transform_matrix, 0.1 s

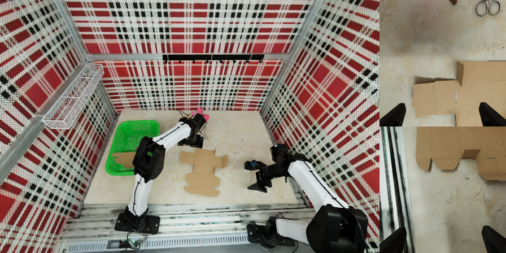R 209 -212 128, 4 57 -82, 100 -9 -1, 86. L 404 86 95, 25 -2 -97, -6 -100 0, 86. Camera -119 70 855, 66 3 -75, 7 -100 2
right matrix: 0.078 0.996 0.042 0.209 0.817 -0.088 0.570 -0.212 0.572 -0.010 -0.820 0.128; gripper: 0.086
left matrix: 0.966 -0.064 0.252 0.404 -0.061 -0.998 -0.018 0.086 0.252 0.002 -0.968 0.095; gripper: 0.086

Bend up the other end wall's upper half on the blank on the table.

right matrix: 0.077 0.996 0.044 0.209 0.817 -0.088 0.570 -0.213 0.572 -0.008 -0.820 0.127; gripper: 0.087
left matrix: 0.977 -0.092 0.192 0.385 -0.083 -0.995 -0.056 0.108 0.196 0.038 -0.980 0.059; gripper: 0.087
